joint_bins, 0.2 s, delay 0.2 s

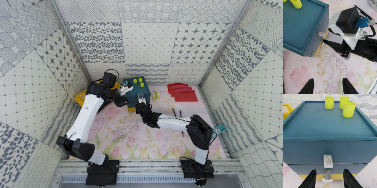R joints 55 109 72 11 39 16, 389 63 190, 91 21 -35, 22 -97 0, 40. L joints -17 87 102 -76 18 31, 319 159 314, 34 -45 -82, -79 -61 1, 42. Camera -110 63 901, 63 -1 -77, -1 -100 0

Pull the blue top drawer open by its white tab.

128 129 129 128 129 128 117 128 128 128 128 128 128 123
